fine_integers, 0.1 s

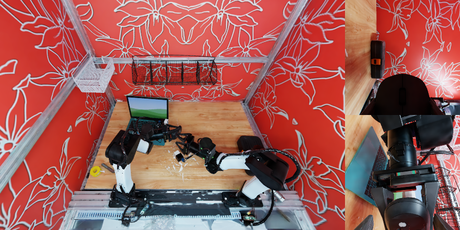R 275 38 168, 56 82 -11, 20 -1 98, 67. L 331 40 165, 18 -98 4, 7 5 100, 58. Camera -137 67 870, 65 0 -76, 0 -100 0
27526,3840,16772,8012,19914,18821,6673,33096,3972,16516,15235,1948,829,5823

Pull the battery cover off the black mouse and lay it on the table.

27844,4138,17070,8181,19766,18940,6562,33095,3972,16530,15215,1937,835,1701
